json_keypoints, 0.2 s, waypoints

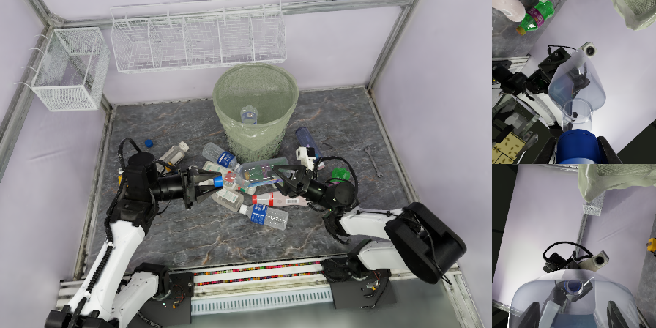R 235 -61 256, 42 86 28, 22 20 -95, 56. L 210 94 286, 14 -98 -17, 65 -4 76, 30. Camera -110 32 940, 48 -2 -87, -9 -100 -2
{"right": {"points": [184.5, -164.9, 223.1, 226.9, -69.0, 292.8, 244.0, -54.0, 219.8]}, "left": {"points": [192.6, 210.9, 306.8, 225.8, 92.9, 305.4, 193.5, 94.8, 267.6]}}

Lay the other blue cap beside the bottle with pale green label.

{"right": {"points": [190.2, -162.1, 232.4, 239.4, -62.9, 282.0, 249.0, -57.0, 247.5]}, "left": {"points": [191.5, 214.3, 307.3, 216.7, 97.6, 291.8, 203.7, 98.5, 276.7]}}
